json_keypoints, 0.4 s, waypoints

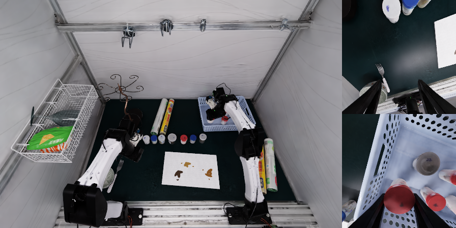R 538 -204 83, 29 10 -95, 35 -94 1, 52. L 258 263 132, 12 -5 -99, -41 -91 0, 75. Camera -83 62 905, 62 0 -78, -1 -100 -1
{"right": {"points": [503.8, -216.2, 197.8, 525.6, -170.3, 83.2, 550.7, -237.9, 83.7]}, "left": {"points": [243.8, 269.1, 250.7, 238.8, 219.5, 131.7, 278.1, 305.7, 131.8]}}

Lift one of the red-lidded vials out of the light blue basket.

{"right": {"points": [472.1, -208.6, 272.2, 510.1, -164.3, 162.9, 532.4, -222.0, 164.8]}, "left": {"points": [243.6, 269.1, 250.7, 238.8, 219.4, 131.7, 278.1, 305.8, 131.8]}}
